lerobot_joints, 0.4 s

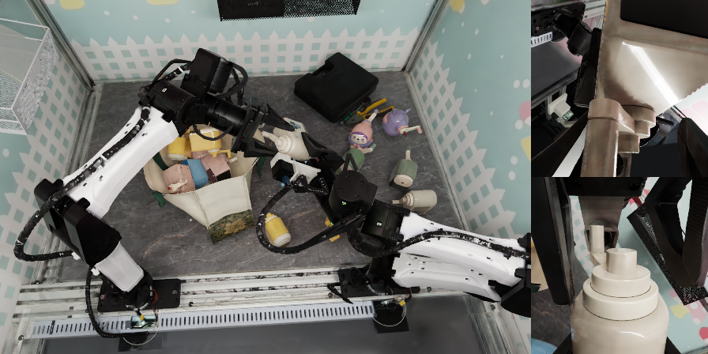R joints 61 47 33 12 40 -53, 235 -96 297, 93 37 -3, 24 -53 81, 47. L joints -39 96 100 -50 59 -81, 223 -55 335, -24 -89 -38, 44 -45 78, 55. Camera -158 1 873, 49 -3 -87, -6 -100 0
{"right_j1.pos": 61.4, "right_j2.pos": 47.1, "right_j3.pos": 33.4, "right_j4.pos": 11.9, "right_j5.pos": 40.2, "right_j6.pos": -53.1, "right_grip.pos": 50, "left_j1.pos": -39.4, "left_j2.pos": 95.7, "left_j3.pos": 99.6, "left_j4.pos": -50.2, "left_j5.pos": 59.4, "left_j6.pos": -80.9, "left_grip.pos": 58}

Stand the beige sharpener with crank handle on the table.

{"right_j1.pos": 61.2, "right_j2.pos": 47.1, "right_j3.pos": 33.5, "right_j4.pos": 11.0, "right_j5.pos": 41.0, "right_j6.pos": -53.3, "right_grip.pos": 5, "left_j1.pos": -36.3, "left_j2.pos": 96.2, "left_j3.pos": 102.0, "left_j4.pos": -57.9, "left_j5.pos": 61.1, "left_j6.pos": -75.8, "left_grip.pos": 59}
